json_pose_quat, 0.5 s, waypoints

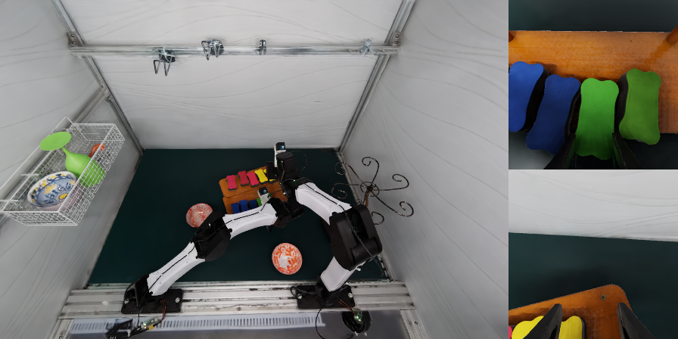R 472 -149 199, 87 17 -46, 14 -99 -9, 50. L 345 -105 33, 66 26 -71, 38 -93 2, 31. Camera -131 -45 879, 64 -2 -76, -2 -100 1
{"right": {"position": [0.472, -0.149, 0.199], "rotation": [0.075, -0.854, -0.039, -0.513], "gripper": 0.050}, "left": {"position": [0.345, -0.105, 0.033], "rotation": [0.066, -0.906, -0.181, -0.378], "gripper": 0.031}}

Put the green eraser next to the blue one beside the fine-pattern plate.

{"right": {"position": [0.459, -0.152, 0.197], "rotation": [0.074, -0.881, -0.057, -0.463]}, "left": {"position": [0.343, -0.104, 0.051], "rotation": [0.084, -0.907, -0.175, -0.374], "gripper": 0.017}}
